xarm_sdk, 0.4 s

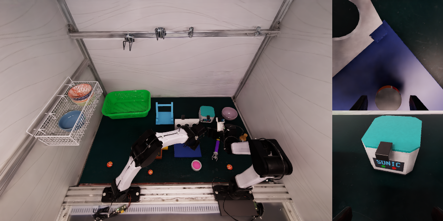R 383 -278 74, 85 15 -50, 14 -99 -6, 94. L 283 -112 46, 27 -24 -93, -66 -75 0, 48. Camera -129 57 874, 65 0 -76, -1 -100 -1
right.set_servo_cartesian([382.6, -278.0, 74.5, -172.7, -59.8, 1.5])
right.set_gripper_position(850)
left.set_servo_cartesian([283.2, -112.0, 45.5, 179.8, -20.8, -41.1])
left.set_gripper_position(430)

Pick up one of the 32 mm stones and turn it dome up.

left.set_servo_cartesian([283.5, -111.4, 36.5, 179.7, -20.5, -41.0])
left.set_gripper_position(426)
